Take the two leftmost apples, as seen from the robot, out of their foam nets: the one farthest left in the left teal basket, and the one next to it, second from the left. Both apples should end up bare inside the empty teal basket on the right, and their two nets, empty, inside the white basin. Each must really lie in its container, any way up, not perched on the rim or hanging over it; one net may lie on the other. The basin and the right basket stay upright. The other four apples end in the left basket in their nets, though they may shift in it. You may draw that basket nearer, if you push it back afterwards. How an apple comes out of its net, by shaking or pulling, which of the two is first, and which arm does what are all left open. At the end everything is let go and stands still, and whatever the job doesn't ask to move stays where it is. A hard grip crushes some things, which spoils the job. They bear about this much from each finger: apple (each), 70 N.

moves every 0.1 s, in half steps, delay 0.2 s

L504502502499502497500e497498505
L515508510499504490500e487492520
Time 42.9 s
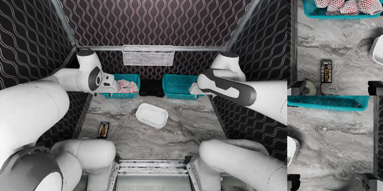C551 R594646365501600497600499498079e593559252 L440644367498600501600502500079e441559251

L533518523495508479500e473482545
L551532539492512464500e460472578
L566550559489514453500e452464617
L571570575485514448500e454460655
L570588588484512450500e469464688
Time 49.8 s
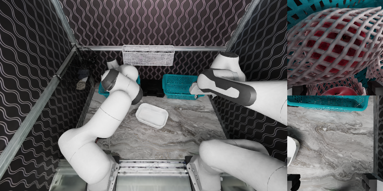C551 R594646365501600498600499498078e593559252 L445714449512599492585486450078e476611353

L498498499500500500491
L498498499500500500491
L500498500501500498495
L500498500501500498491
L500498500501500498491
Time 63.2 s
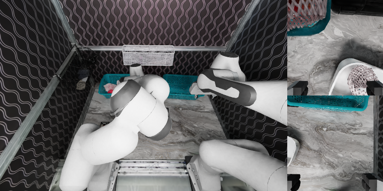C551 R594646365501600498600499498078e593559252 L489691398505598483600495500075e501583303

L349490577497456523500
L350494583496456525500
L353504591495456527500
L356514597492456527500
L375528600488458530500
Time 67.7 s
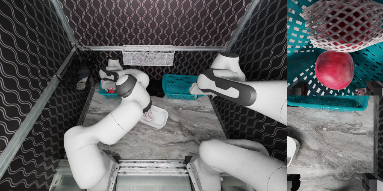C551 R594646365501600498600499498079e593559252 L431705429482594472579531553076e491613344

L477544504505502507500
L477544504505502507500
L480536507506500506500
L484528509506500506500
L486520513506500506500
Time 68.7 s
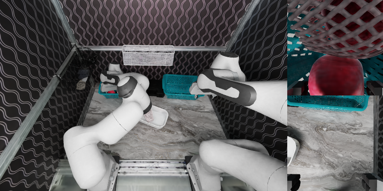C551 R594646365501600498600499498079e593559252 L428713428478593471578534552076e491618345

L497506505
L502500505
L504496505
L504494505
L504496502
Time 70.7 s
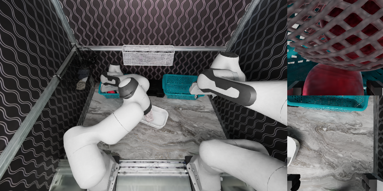C551 R594646365501600498600499498079e593559252 L426715429476593474577535553075e492620345

L502500496499500497491
L502500496499500497495
L502500496499500497495
L505482503499500497495
L510464507498500499506
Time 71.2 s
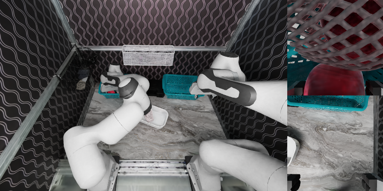C551 R594646365501600498600499498079e593559252 L427715429476593474577535553073e492620345

L512448511501502498500
L515438515
L517434511504508497500
L516436504506510494500
L523432492513518489500
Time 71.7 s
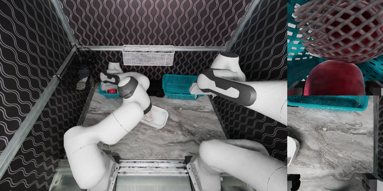C551 R594646365501600498600499498079e593559252 L429709431478594475578532554073e492617344

L527430480518524483500
L547422468528530474500
L565418460538534468500
L596418450538534468500
L617418443537534470500
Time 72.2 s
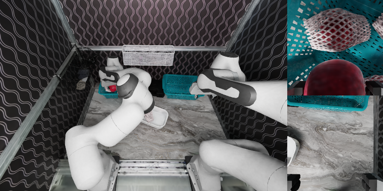C551 R594646365501600498600499498079e593559252 L435697431486598486586519547073e494606337

L639424441533530477500
L650430445531528480500
L657440451526524485500
L657448458525522488500
L658462470523522487500
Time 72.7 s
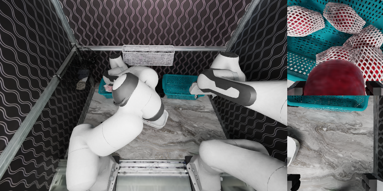C551 R594646365501600498600499498079e593559252 L460683424503600507594495532073e499588318

L658474481523520487500
L659488493524518486500
L661498501524518486500
L665504510524518486500
L669502517526520487500
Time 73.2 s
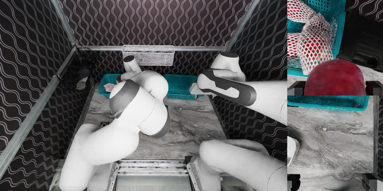C551 R594646365501600498600499498079e593559252 L493677418516597517597481518073e501582302

L670502522526522485500
L671504525528522486500
L671514529527522488500
L669524537525520488500
L666536547521520491500
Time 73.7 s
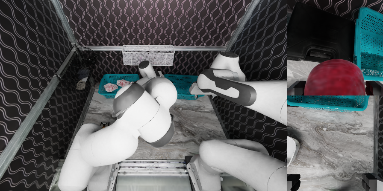C551 R594646365501600498600499498079e593559252 L526678417531592525595468504073e503584299

L663546557520520493500
L663554564517520493500
L667558566517520493500
L667564566515520494500
L665570565515518494500
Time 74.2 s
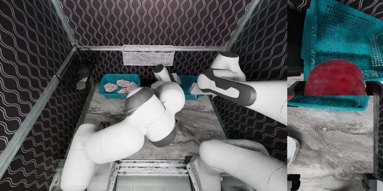C551 R594646365501600498600499498079e593559252 L558683421543586526590458489073e509594304

L652572560513514493500
L640574556510512494500
L615572549507510495500
L597568544507508495500
L572568535505506496500
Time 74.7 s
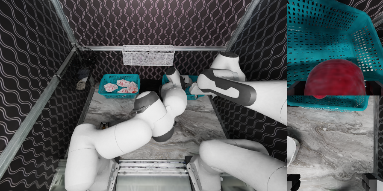C551 R594646365501600498600499498079e593559252 L585692427551583525586454477073e513613314

L555566528505504496500
L538564523
L524560518
L516556516
L513552514
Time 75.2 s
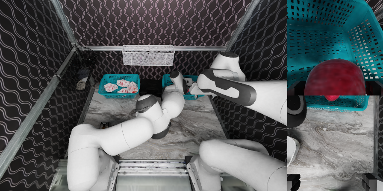C551 R594646365501600498600499498079e593559252 L595703431553582523584453473073e512628322

L513546514505496498500
L511540513505496498500
L511532513506496497500
L508526514506496497500
L508518514506496497500
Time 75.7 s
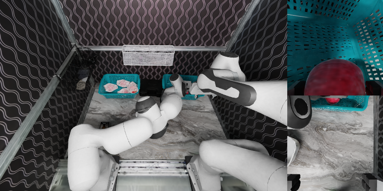C551 R594646365501600498600499498079e593559252 L595710431553582521584453472073e511635325

L507512513506496497500
L507510513506496497500
L505508512506496497500
L506508510506494497500
L504510509505496498500
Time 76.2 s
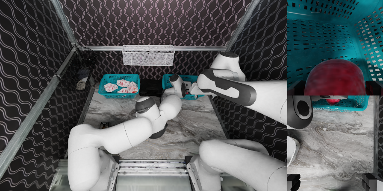C551 R594646365501600498600499498079e593559252 L596712431553582522584453472073e510637326

L504508505
L503504504
hold
hold
L499496502
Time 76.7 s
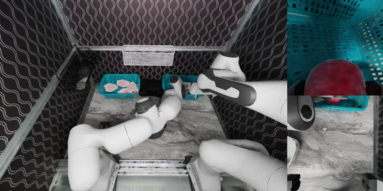C551 R594646365501600498600499498079e593559252 L597713432553581525584453472073e509640327

hold
hold
hold
L498500499499500502514
L499500497499500502506
L498500499499500502505
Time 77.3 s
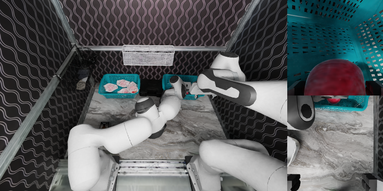C551 R594646365501600498600499498079e593559252 L597713433554581525584453472073e509640327

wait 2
L496500498
L483482493
L471464486
L453438477501502503495
L440418468500504504495
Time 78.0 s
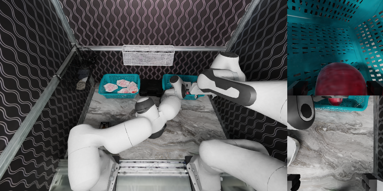C551 R594646365501600498600499498079e593559252 L596712433554581525584453473075e510638326

L425406457500508512491
L411404450500512521491
L386418442497516530491
L365430438496518537491
L338452437492518536500
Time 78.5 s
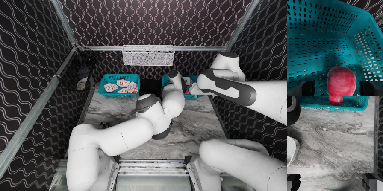C551 R594646365501600498600499498079e593559252 L587697433549582529586459470054e513622319

L319468436490516535494
L307482436487516532505
L303490436486514531500
L304494441486516531500
L309496446487516532500
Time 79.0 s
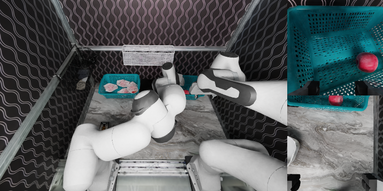C551 R594646365501600498600499498079e593559252 L559687430530591527592480465045e512604310

L313496451488518530500
L316498453486518529500
L318498454486518529500
L320500454486518529500
L323500454486518529500
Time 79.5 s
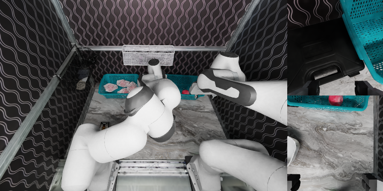C551 R594646365501600498600499498079e593559252 L523685428511597523592499462045e508594306

L324500455485516528500
L326502456485516528500
L327504458485516528500
L327508463485516528500
L326512469486516529500
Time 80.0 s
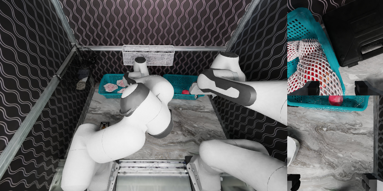C551 R594646365501600498600499498079e593559252 L488682426491598520589516457045e505590307

L323516474488518530500
L321520482490518531500
L324528493490516535500
L330534503489516537500
L353540523484512537500
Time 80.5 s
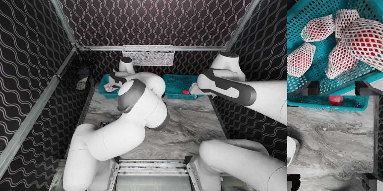C551 R594646365501600498600499498079e593559252 L455682424475596515582529451045e503591313

L374548539482510538500
L408548552479508534500
L431548560480506532500
L461540543483506523500
L481534522485502515500
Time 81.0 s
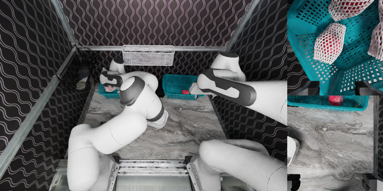C551 R594646365501600498600499498079e593559252 L428685430457590511574542447045e501599325

L496526503489502508500
L503520495489500503500
L503518490491500500500
L501516489491500500500
L500514491493500501500
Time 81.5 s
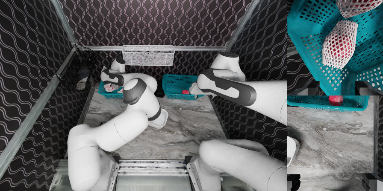C551 R594646365501600498600499498079e593559252 L425688435450586508569545444045e501608331

L501512494
L499508497
hold
hold
hold
